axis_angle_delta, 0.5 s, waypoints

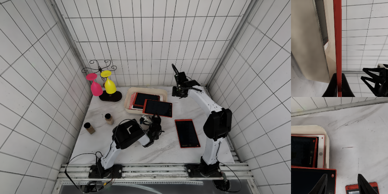R 475 -187 200, 52 -3 -86, -12 -99 -4, 49. L 361 -28 105, 99 -14 -7, 6 -6 100, 5. Camera -119 51 892, 63 0 -77, -1 -100 -1

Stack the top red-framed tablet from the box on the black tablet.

right position: 0.0 0.0 0.0; rotation: -0.87 0.17 -0.46 0.1; gripper: 5.0
left position: -4.3 -7.6 1.2; rotation: 0.14 0.18 -0.97 32.8; gripper: 0.0
